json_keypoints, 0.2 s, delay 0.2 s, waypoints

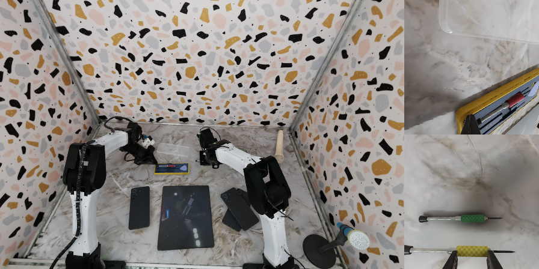R 448 -93 55, 46 2 -89, 8 -100 2, 29. L 447 172 25, 5 -56 -83, 4 -83 56, 0. Camera -99 -40 831, 68 -1 -74, 1 -100 3
{"right": {"points": [392.7, -95.2, 162.0, 445.8, -68.6, 54.8, 449.5, -117.5, 55.8]}, "left": {"points": [441.7, 238.6, 124.2, 447.5, 163.7, 30.1, 446.7, 180.3, 19.0]}}

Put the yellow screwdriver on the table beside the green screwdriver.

{"right": {"points": [392.8, -96.7, 130.2, 442.8, -70.0, 22.3, 447.3, -112.5, 22.3]}, "left": {"points": [440.5, 238.4, 119.0, 444.7, 166.3, 22.6, 443.8, 183.2, 12.0]}}
